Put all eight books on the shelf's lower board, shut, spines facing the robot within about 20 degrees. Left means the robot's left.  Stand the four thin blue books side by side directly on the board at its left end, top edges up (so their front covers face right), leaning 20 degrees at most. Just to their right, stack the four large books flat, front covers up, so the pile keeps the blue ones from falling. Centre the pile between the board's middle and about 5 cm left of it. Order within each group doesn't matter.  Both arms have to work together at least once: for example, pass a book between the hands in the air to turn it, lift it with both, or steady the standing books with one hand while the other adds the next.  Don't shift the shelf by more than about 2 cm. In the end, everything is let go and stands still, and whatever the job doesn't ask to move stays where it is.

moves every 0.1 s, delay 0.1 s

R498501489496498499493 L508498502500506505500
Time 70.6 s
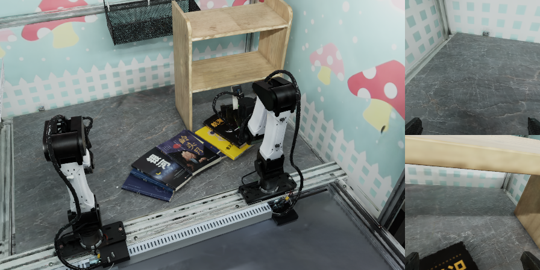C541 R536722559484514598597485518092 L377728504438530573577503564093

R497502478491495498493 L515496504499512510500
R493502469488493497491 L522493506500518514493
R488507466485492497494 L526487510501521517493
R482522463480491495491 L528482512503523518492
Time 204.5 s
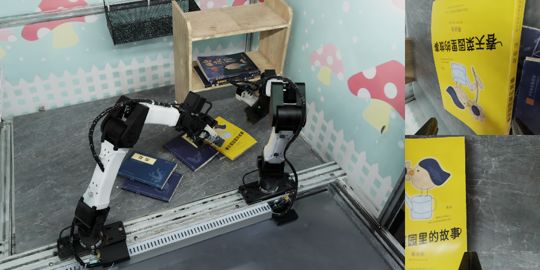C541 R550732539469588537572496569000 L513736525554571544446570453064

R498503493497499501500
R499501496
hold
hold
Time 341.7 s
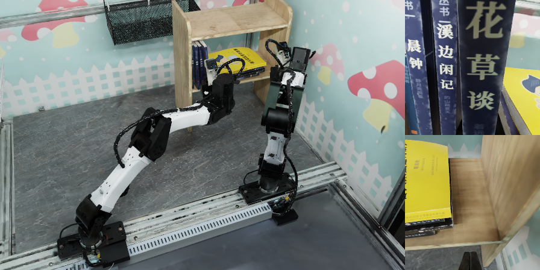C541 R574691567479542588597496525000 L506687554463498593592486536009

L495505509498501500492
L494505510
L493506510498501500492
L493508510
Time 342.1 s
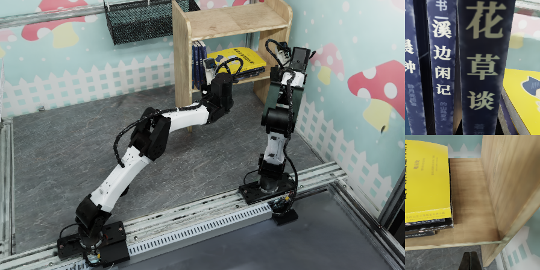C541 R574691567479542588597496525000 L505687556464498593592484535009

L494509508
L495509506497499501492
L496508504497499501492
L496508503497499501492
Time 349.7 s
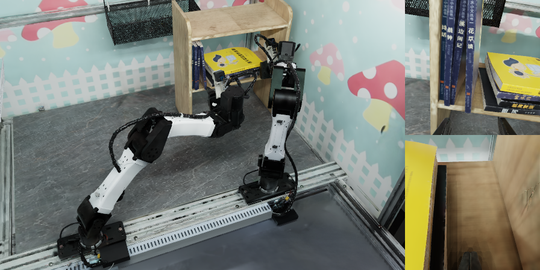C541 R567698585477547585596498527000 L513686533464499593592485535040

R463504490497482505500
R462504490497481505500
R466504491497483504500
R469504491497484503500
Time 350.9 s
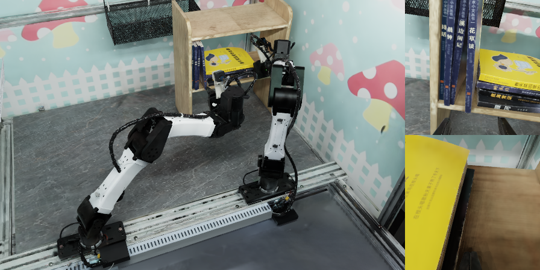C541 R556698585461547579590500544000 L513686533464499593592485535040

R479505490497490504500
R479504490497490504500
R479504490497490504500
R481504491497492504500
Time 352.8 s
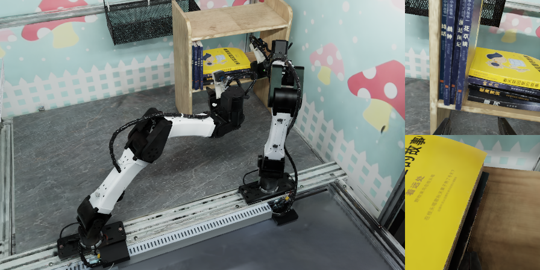C541 R551698583454547575586503551000 L513687533464499593592485535040

R531495493501511497500
R533492487502512496500
R536490481504513495500
R538488479505514494500
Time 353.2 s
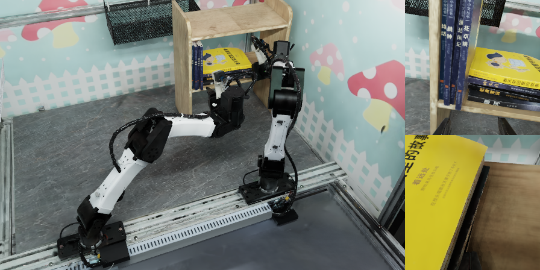C541 R553698579454547575586505550000 L513687533464499593592485535040

R539485476507514493500
R539481475508513493500
R539479471509512493515
R538478470509511494515
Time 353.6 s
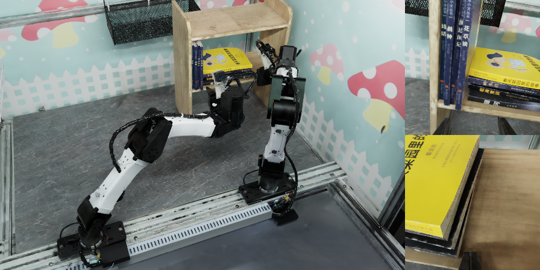C541 R558697569458547577589504546001 L513687533464499593592485535040

R533482476508510494511
R530484479507509495519
R528487483506509495519
R528488484505510495509
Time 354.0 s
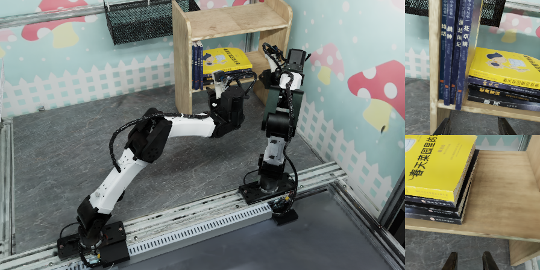C541 R562693560460544580590502543027 L513687533464499593592485535040

R526488486506509495500
R525489490505509495500
R524491492505509494512
R523492494504509494512
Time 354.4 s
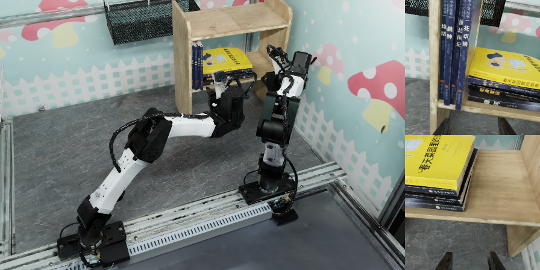C541 R565691555461543582591503542035 L513687533464499593592485535040

R523492494504509494507
R524492495504510494500
R524492495504510494500
R523492496504510494500
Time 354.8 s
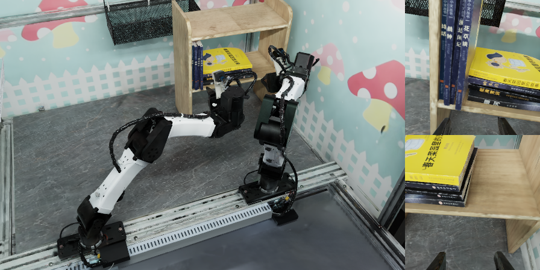C541 R565690552461542582591503541044 L513687533464499593592485535040

R522493499504509494500
R521494501504509493500
R521495502504509493500
R522495503504509493500
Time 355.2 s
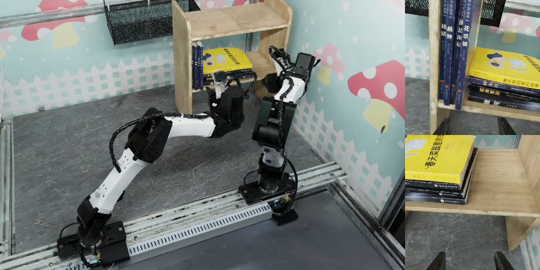C541 R566690550462542582591503541044 L513687533464499593592485535040

R522494503504509493500
R520494504504508494500
R515495504503507495500
R510497504502505496500
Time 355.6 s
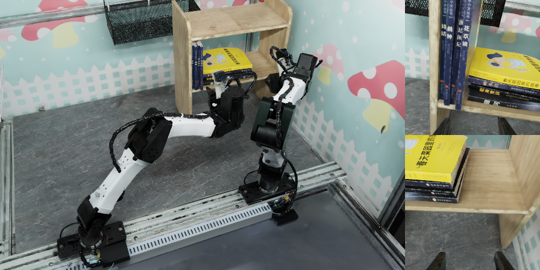C541 R569689550466542584593500537044 L513687533464499593592485535040

R506498502501503497500
R504499501
hold
hold
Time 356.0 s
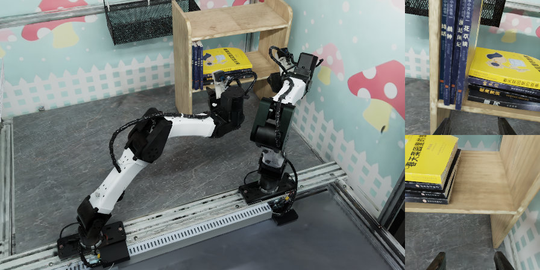C541 R571689551471542586594496534044 L513687533464499593592485535040

hold
hold
hold
hold
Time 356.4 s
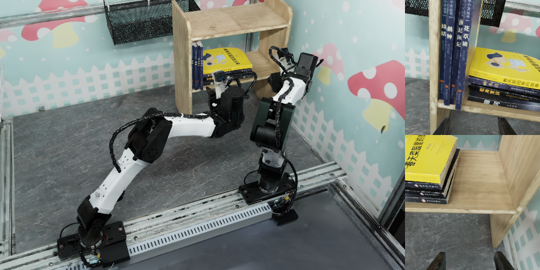C541 R571689551471542586594496534044 L513687533464499593592485535040

hold
hold
hold
hold
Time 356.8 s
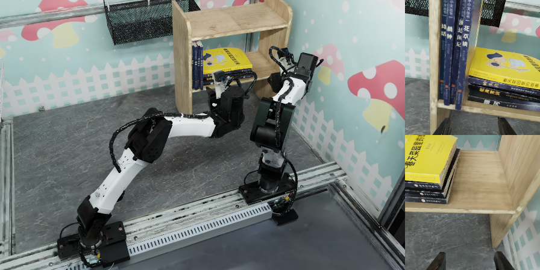C541 R571689551471542586594496534044 L513687533464499593592485535040

hold
hold
hold
hold
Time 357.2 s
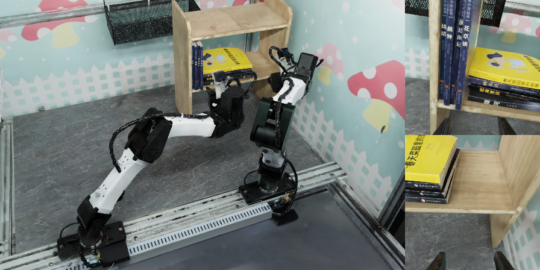C541 R571689551471542586594496534044 L513687533464499593592485535040

done
